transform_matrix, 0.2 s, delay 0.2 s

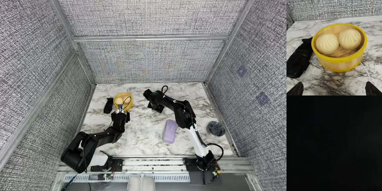R 420 -45 18, 24 -16 -96, -49 -87 2, 81. L 340 237 106, 92 14 -36, 10 -99 -12, 82. Camera -144 50 885, 64 2 -77, 0 -100 -2
right matrix: 0.836 -0.494 0.237 0.420 -0.469 -0.869 -0.159 -0.045 0.285 0.022 -0.958 0.018; gripper: 0.081
left matrix: 0.372 0.101 0.923 0.340 -0.077 -0.987 0.139 0.237 0.925 -0.123 -0.360 0.106; gripper: 0.082

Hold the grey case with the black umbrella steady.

right matrix: 0.828 -0.497 0.258 0.378 -0.474 -0.868 -0.149 -0.051 0.298 0.001 -0.955 0.035; gripper: 0.069
left matrix: 0.455 0.118 0.883 0.306 -0.041 -0.987 0.153 0.193 0.890 -0.106 -0.444 0.103; gripper: 0.068
